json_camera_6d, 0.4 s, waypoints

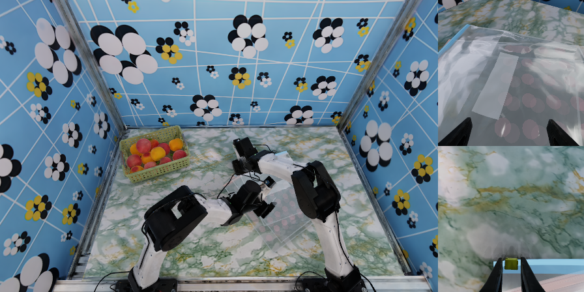R 96 93 1046, -17 15 97, 94 -28 21, 19. L 189 200 910, 69 -5 72, 59 62 -52, 82. Camera 884, -1 -64 -77
{"right": {"position": [0.096, 0.093, 1.046], "rotation": [-0.301, -0.949, 0.097, 0.938, -0.276, 0.209], "gripper": 0.019}, "left": {"position": [0.189, 0.200, 0.910], "rotation": [0.425, -0.781, -0.458, 0.585, 0.623, -0.519], "gripper": 0.082}}

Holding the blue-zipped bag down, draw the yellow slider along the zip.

{"right": {"position": [0.123, 0.085, 1.060], "rotation": [-0.305, -0.946, 0.112, 0.938, -0.278, 0.205], "gripper": 0.008}, "left": {"position": [0.189, 0.201, 0.910], "rotation": [0.426, -0.781, -0.457, 0.585, 0.623, -0.519], "gripper": 0.083}}
